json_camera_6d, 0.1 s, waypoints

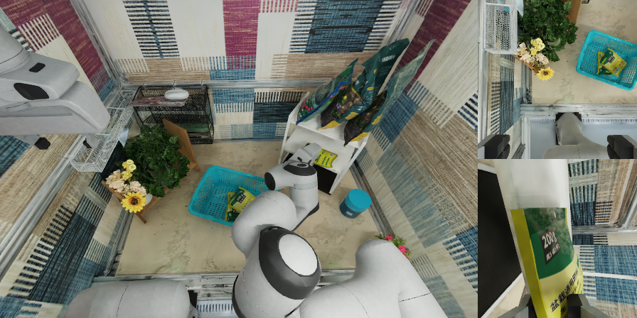R 329 7 887, 78 -26 57, 22 -74 -64, 17. L -322 -30 374, 1 63 78, 100 -2 0, 78. Camera 889, -2 -63 -77
{"right": {"position": [0.329, 0.007, 0.887], "rotation": [-0.591, -0.619, 0.518, 0.218, -0.741, -0.636], "gripper": 0.017}, "left": {"position": [-0.322, -0.030, 0.374], "rotation": [-0.022, -0.776, 0.630, 1.000, -0.025, 0.004], "gripper": 0.078}}

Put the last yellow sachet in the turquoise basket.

{"right": {"position": [0.328, 0.006, 0.885], "rotation": [-0.593, -0.613, 0.522, 0.214, -0.745, -0.632], "gripper": 0.011}, "left": {"position": [-0.321, -0.030, 0.374], "rotation": [-0.012, -0.773, 0.634, 1.000, -0.011, 0.005], "gripper": 0.078}}
